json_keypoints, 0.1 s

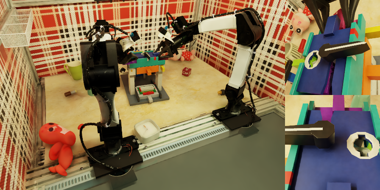R 319 -43 231, 9 88 -47, 99 -10 0, 40. L 292 101 272, 29 -86 -42, -86 -4 -51, 51. Camera -517 394 640, 75 -32 -58, -39 -92 0
{"right": {"points": [308.7, -147.9, 286.9, 289.5, -39.5, 230.4, 349.4, -45.5, 230.6]}, "left": {"points": [257.7, 204.6, 322.5, 261.9, 100.1, 253.9, 322.5, 102.7, 290.0]}}

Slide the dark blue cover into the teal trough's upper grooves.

{"right": {"points": [308.4, -153.7, 288.1, 293.4, -46.1, 228.8, 353.2, -54.6, 229.0]}, "left": {"points": [257.8, 204.7, 322.3, 262.2, 100.1, 254.0, 322.2, 102.7, 289.8]}}
